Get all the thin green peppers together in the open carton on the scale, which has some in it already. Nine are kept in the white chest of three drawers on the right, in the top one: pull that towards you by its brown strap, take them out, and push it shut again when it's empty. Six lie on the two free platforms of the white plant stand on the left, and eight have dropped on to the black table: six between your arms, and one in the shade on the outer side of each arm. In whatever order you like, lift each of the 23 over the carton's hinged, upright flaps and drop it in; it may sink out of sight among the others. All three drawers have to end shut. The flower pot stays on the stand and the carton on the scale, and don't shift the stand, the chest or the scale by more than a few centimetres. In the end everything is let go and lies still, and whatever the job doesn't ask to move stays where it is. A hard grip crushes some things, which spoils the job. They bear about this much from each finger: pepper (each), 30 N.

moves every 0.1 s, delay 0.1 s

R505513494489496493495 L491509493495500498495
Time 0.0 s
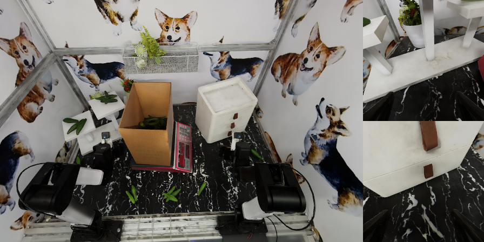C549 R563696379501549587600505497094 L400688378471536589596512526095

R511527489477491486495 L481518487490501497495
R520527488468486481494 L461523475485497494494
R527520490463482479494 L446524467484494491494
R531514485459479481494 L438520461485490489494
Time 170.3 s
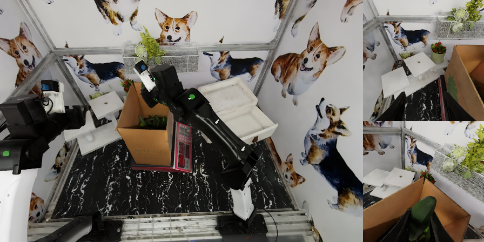C549 R462602384439533572570480569029 L405602357494539592600499507060

hold
hold
hold
R499500501500500500518
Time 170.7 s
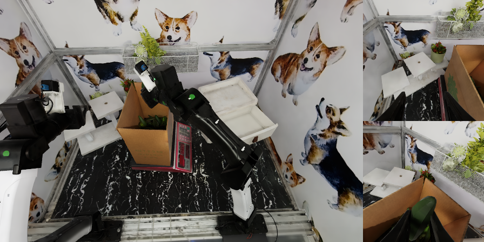C549 R462602384439533572570480569029 L405602357494539592600499507060

R499500501500500500518
R508504494495495501511
R517508486490490502500
R541510479485489504500
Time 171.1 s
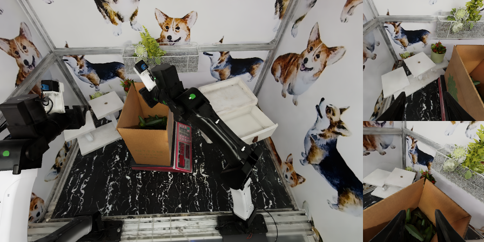C549 R462602384437534570568481570046 L405602357494539592600499507060

R561502471482489508500
R577494465484491511500
R580492463487493512500
R577506462488495509500
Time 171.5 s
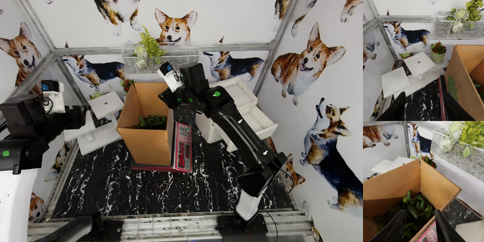C549 R484606382433543561566496575046 L405602357494539592600499507060

R572518464489496507500
R569528467490498506495
R568532468492500505495
R567532467495503505494
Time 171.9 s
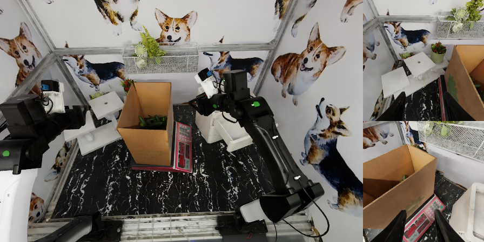C549 R516613375434545559570511570041 L405602357494539592600499507060

R566531467498506505500
R566532467501509505500
R565532468504512504500
R564532471507515501500
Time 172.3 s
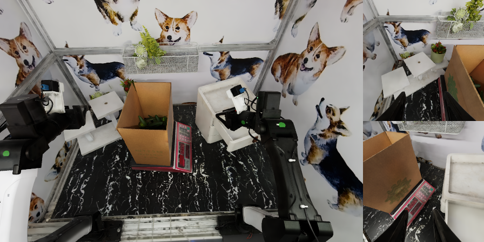C549 R539623368441545567580517558039 L405602357494539592600499507060

R563532473510517499500
R564532476513518495500
R566534478515519492500
R563537484516516488500
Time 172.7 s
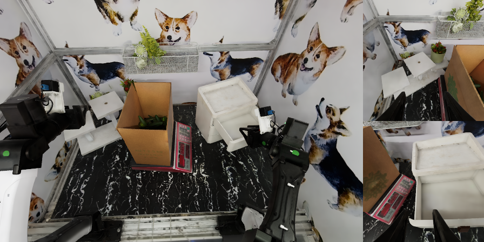C549 R565636360463541583593514535039 L405602357494539592600499507060

R559540489516513484500
R542542499513505485500
R529541508511499486500
R512534510507495491500
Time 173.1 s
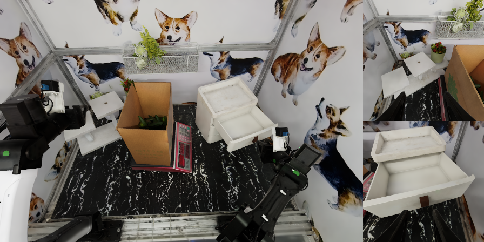C549 R585652356483535592599503516039 L405602357494539592600499507060

R502530508503495496500
R497517503502496497500
R495505501503497497500
R495501500503497498500
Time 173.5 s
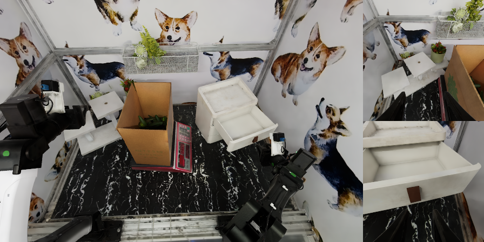C549 R588661359483534592598500518039 L405602357494539592600499507060

R494503499502497499500
R493504499501497500500
R493506498
R493504498
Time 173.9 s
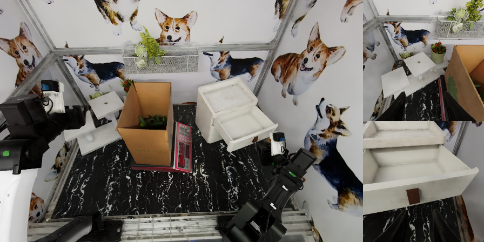C549 R588661359482533593598499519039 L405602357494539592600499507060

R495501499
R496499500
R498499500
hold
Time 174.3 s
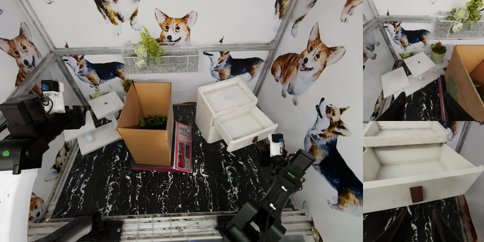C549 R586662359481533592598499521039 L405602357494539592600499507060

hold
hold
R502498508500502500500
R503496516501505499500
R502496523501505499500
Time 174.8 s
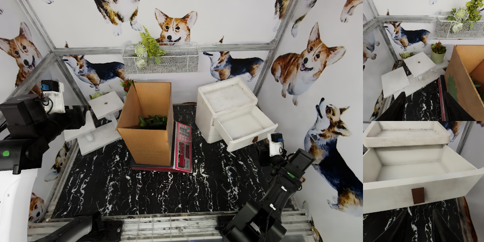C549 R585661360480532592597498522039 L405602357494539592600499507060

R503499526500507500500
R503501527500507501500
R502500528500507501500
R502499529500507501500
